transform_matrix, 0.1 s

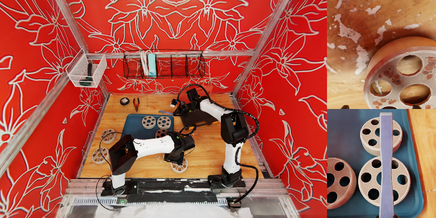R 408 -46 133, 13 75 -65, 99 -17 0, 12. L 118 -11 56, -1 0 -100, -31 -95 0, 59. Camera -143 45 865, 64 -2 -77, -5 -100 -2
right matrix: 0.108 0.986 0.126 0.408 0.646 -0.166 0.745 -0.046 0.756 0.000 -0.655 0.133; gripper: 0.012
left matrix: 0.950 -0.313 -0.008 0.118 -0.313 -0.950 0.005 -0.011 -0.009 -0.002 -1.000 0.056; gripper: 0.059

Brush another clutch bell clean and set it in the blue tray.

right matrix: 0.109 0.986 0.124 0.408 0.646 -0.165 0.745 -0.046 0.756 -0.001 -0.655 0.133; gripper: 0.000
left matrix: 0.947 -0.321 0.003 0.120 -0.321 -0.947 -0.011 -0.015 0.007 0.009 -1.000 0.045; gripper: 0.060
